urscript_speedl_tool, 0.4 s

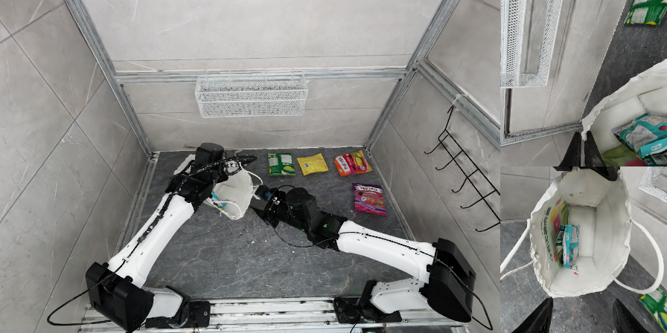R 22 651 395, -72 36 60, 53 -27 80, 57. L -114 573 510, 3 50 87, 33 81 -48, 3. Camera 903, -1 77 64, 100 1 0

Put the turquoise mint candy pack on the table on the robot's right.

speedl(in_tool([-0.001, 0.000, 0.000, 0.00, -0.01, 0.00]), a=5) # right
rq_move(95) # right
speedl(in_tool([0.000, 0.000, 0.000, 0.00, 0.00, 0.00]), a=5) # left
rq_move(255) # left
